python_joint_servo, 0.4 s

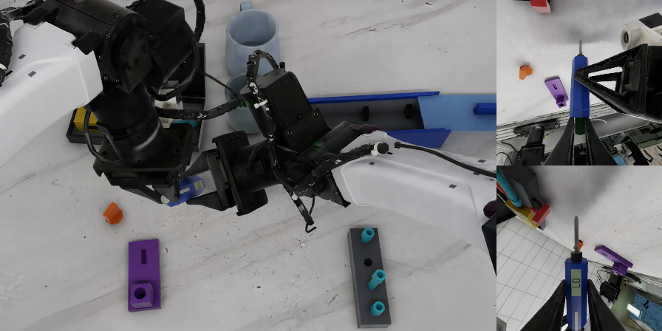R joints 39 110 69 -6 -39 111, 302 79 100, 1 82 -57, -83 -31 -47, 28. L joints -31 108 99 -86 13 -25, 268 103 155, -20 -16 -97, -7 -98 18, 13. Camera 10 -4 703, 47 1 -88, 0 -100 -1
right.servo_j([0.686, 1.928, 1.212, -0.098, -0.683, 1.944])
right.gripper.move(0.028)
left.servo_j([-0.539, 1.884, 1.732, -1.502, 0.234, -0.440])
left.gripper.move(0.013)

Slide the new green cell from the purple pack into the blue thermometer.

right.servo_j([0.686, 1.928, 1.212, -0.096, -0.686, 1.944])
right.gripper.move(0.023)
left.servo_j([-0.534, 1.889, 1.752, -1.528, 0.247, -0.424])
left.gripper.move(0.007)
